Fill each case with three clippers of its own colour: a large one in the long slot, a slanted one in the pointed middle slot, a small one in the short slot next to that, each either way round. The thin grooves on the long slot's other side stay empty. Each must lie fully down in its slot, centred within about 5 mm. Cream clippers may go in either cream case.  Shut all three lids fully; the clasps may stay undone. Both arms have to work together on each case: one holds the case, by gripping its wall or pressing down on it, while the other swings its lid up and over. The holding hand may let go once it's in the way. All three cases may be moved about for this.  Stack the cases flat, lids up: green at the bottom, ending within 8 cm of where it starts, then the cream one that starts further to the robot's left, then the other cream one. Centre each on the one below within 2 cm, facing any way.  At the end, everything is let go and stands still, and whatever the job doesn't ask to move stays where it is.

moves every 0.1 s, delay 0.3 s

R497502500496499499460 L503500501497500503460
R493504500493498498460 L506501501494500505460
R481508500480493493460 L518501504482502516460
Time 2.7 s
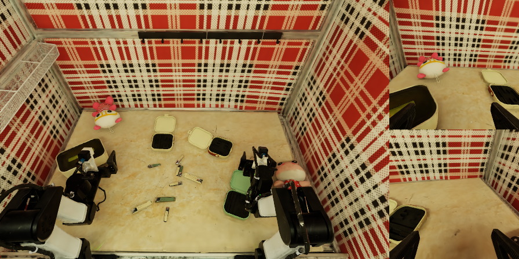C550 R573698379515521597599501484089 L413688375506501600600493494089

R470511502469488490476 L527501507472503525477
R461517502459482487486 L533507508461507534487
R459532496450477485500 L532526504450508539500
R458549486444472486500 L530548499441511543500
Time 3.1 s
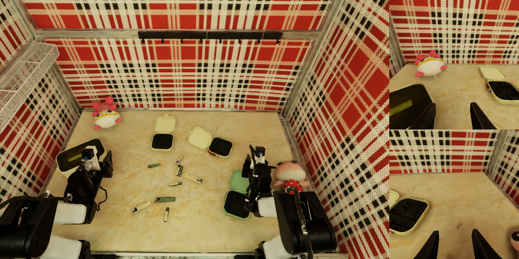C550 R569699379512530595599497489035 L418685375508507599600499492034

R458555478441468487500 L532551493438516545500
R458554473444465491500 L532544489439522544500
R457546471448463495500 L530537484440526541500
R467534470460470498500 L527534478442530536500
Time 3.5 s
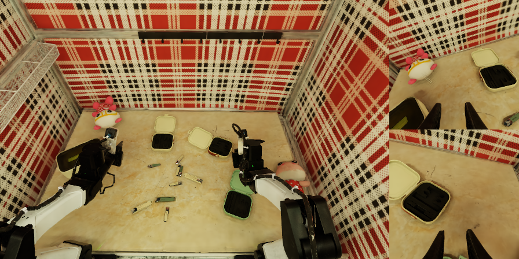C550 R556699385498562578598486514027 L432679382512539591594525477027

R476523472471477500500 L525531473443533532500
R487513473481485501500 L525534470444536525500
R492506482488491501500 L527536468445539519500
R495503489493495501500 L519545465452533513500
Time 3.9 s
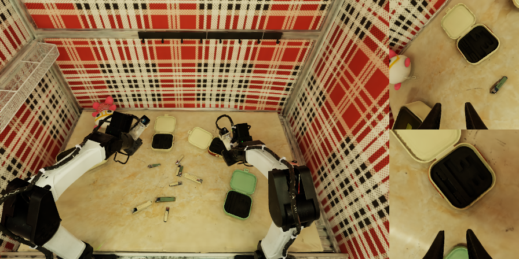C550 R545711383483589542588495547027 L446683388507581558571537440027

R496502494496497501500 L512551463460526509500
R497501496497498500500 L502540463472517506500
R497501497497498500500 L500525471482510503500
R497500499 L500509481490506500500
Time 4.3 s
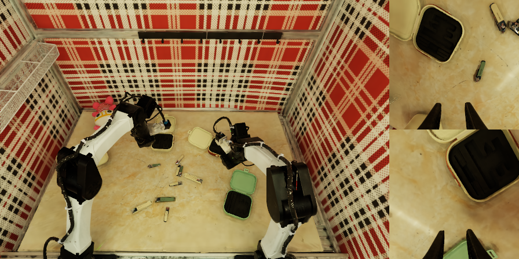C550 R543713378480593530584501555027 L457694390502598518541516410027

R497500499 L500505485493504500500
R498501499 L500505486493503500500
L500504487494502500500
L500504487494502500500
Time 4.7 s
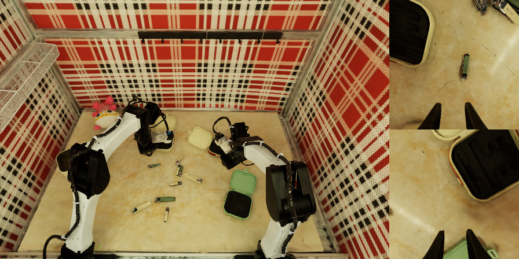C550 R542713378479594528583502556027 L457702385500600504532504405027

L500504487494502500500
L499502488495501500500
L500501491496501500500
L500500494
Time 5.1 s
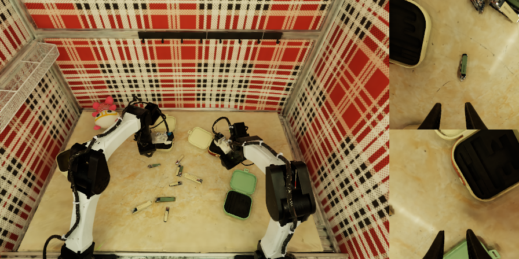C550 R542713377479594527583502556027 L457702384500600502531502405027

L500499498
hold
hold
hold
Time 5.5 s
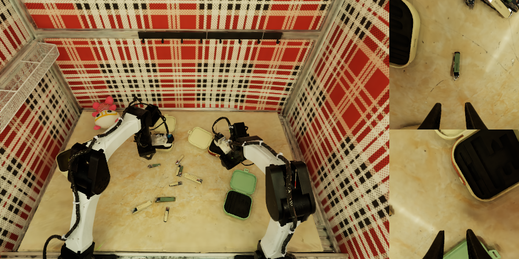C550 R542713377479594527583502556027 L457703382500600498530498404027

L500499502
L500499502
L500499502
L500499502
L500499502
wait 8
L500503499
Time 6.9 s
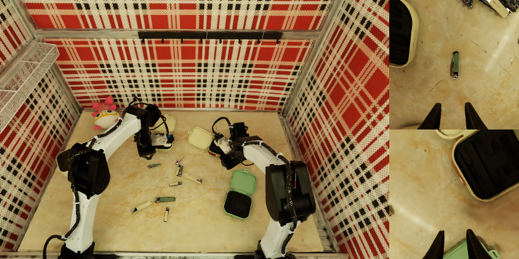C550 R542713377479594527583502556027 L457703382500600498529498404027

L501505498500501501500
L502515497500502501500
L502526495500503501500
L502535495500503501500
L502535498501503501500
L503529503503502500500
L502526504503501500500
L501522503
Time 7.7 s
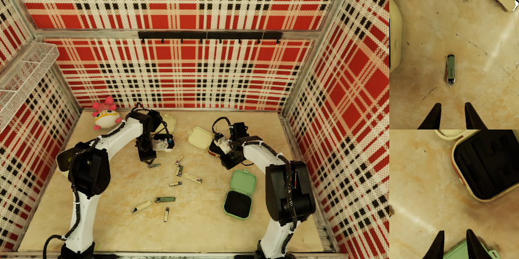C550 R542713378479594527583502556027 L457711380499600495528496404027

L500519501
L500518500
L499520498
L498519497
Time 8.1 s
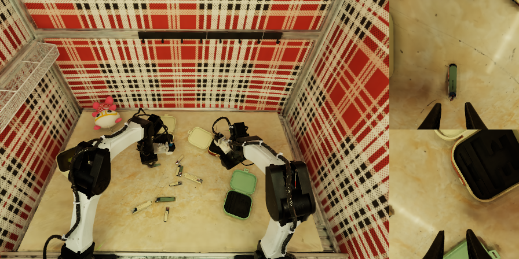C550 R542713378479594527583502556027 L458716381500600498527498404027

L498518496
L498516495498501502500
L497514495498501502500
L497514494498501502500
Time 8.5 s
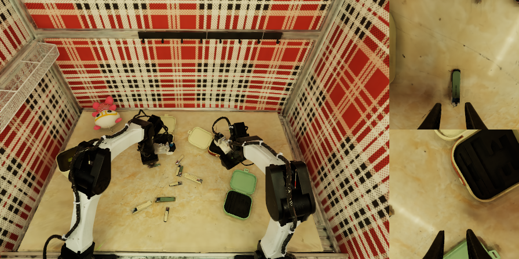C550 R542713378479594527583502556027 L458718382501600500527500404027

L497513494498501502500
L498510495498501502500
L499506498
L500503499
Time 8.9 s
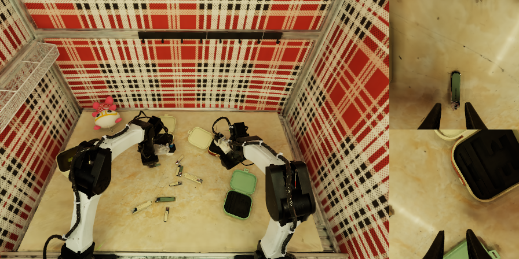C550 R542713378479594527583502556027 L458719381501600499527499404027

hold
hold
hold
hold
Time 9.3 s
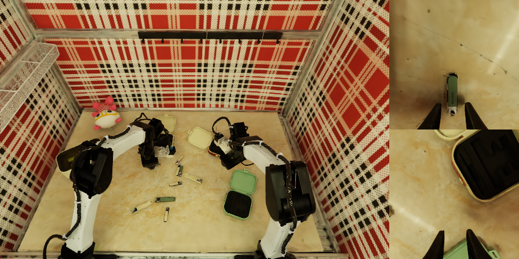C550 R542713378479594527583502556027 L458721380499600498526499404027

hold
L500500500
L500501500
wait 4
L500501500500500500473
L500501500500500500473
L500501500500500500490
L500501500500500500490
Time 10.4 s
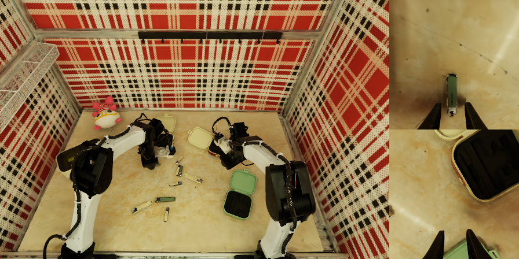C550 R542713378479594527583502556027 L458722380499600498526499403019

L500501500500500500490
L500500500
L500499500
L501488499500499500490
L502476497
L514471482500490500490
L527467469501482500490
L543469451502471499490
L550471438503462499490
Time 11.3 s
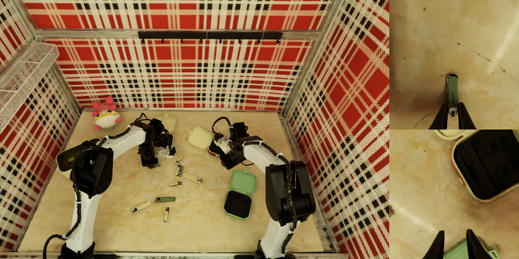C550 R542713378479594527583502556027 L458721379499600497526497404011

L553477434503455499490
L553482437504451498490
L554484441505448498490
L554484442505447497490
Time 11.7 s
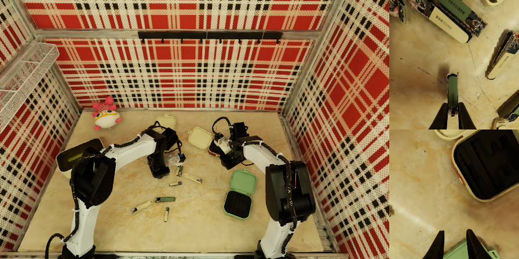C550 R542713378479594527583502556027 L471717362497600495545497411011

L556483442505446497490
L555483441505446497490
L555488441504446496490
L556493443503446496490
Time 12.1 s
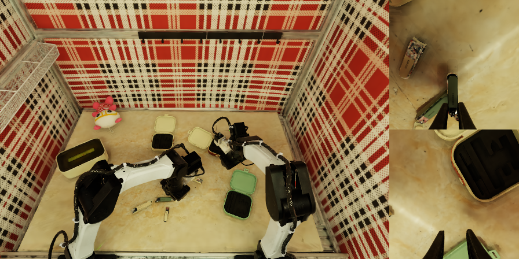C550 R542713378479594527583502556027 L489717338496600496576500435011

L543506457502454498490
L532516470501462499490
L517513488501473499490
L511506501501481498490
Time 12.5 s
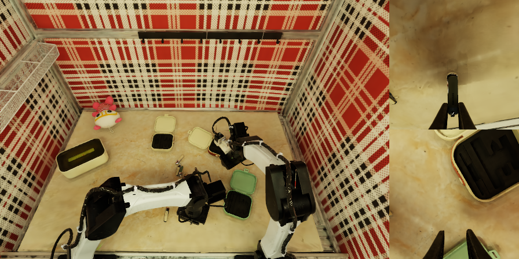C550 R542713378479594527583502556027 L506716315499600499596500471011

L508498505501488497490
L507498505501493497490
L506498505501495497490
L506498505501496498490
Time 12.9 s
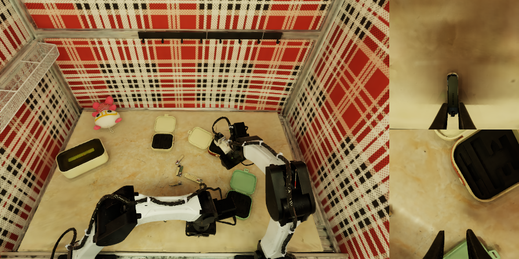C550 R542713378479594527583502556027 L510722308498600498600502493011

L505498505501496498490
L505498505501496498490
L505498505501497498490
L504498504
